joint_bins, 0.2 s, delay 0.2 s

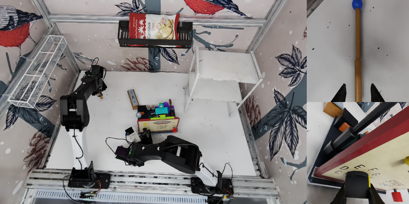R joints 76 126 78 -40 70 39, 247 30 57, 91 -23 -35, 10 -69 71, 30. L joints 2 129 103 -37 -17 -34, 532 372 59, 39 33 -86, 64 -77 0, 34. Camera -108 -19 932, 54 2 -84, 4 -100 0

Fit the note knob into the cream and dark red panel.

127 120 117 146 120 130 0 128 128 128 128 128 128 93
